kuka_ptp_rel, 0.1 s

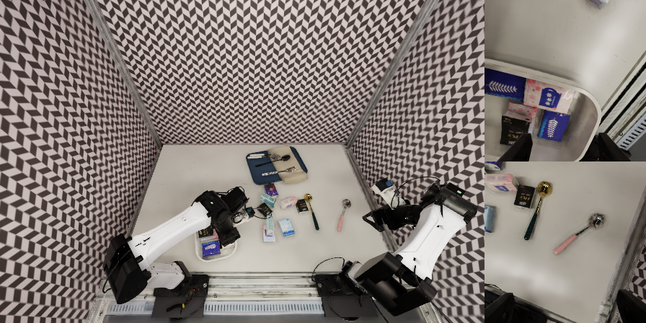R joints -51 67 75 -89 -29 -71, 183 -395 233, 44 20 -88, 38 -92 -2, 89. L joints -48 76 63 -72 3 13, 149 126 139, 2 -11 -99, -88 -48 3, 57. Camera -113 69 885, 63 0 -77, 0 -100 -1

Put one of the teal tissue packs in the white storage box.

L: PTP_REL {A1 -2.50, A2 5.09, A3 4.60, A4 0.91, A5 -1.85, A6 -10.39}
L: GRIP(56.2)
